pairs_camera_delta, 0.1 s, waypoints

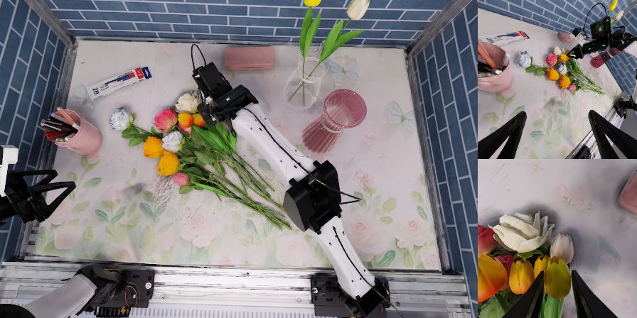R -74 -146 769, -25 -14 96, 85 -50 15, 38. L -389 47 557, 61 -41 68, 79 23 -57, 92. Camera 747, 1 -26 -96

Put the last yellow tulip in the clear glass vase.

R: position x=+2 y=-8 z=-31 rotation rx=+4.1 ry=-2.0 rz=+0.6 grip=-5 | L: position x=+0 y=+0 z=+0 rotation rx=-0.5 ry=+0.3 rz=+0.3
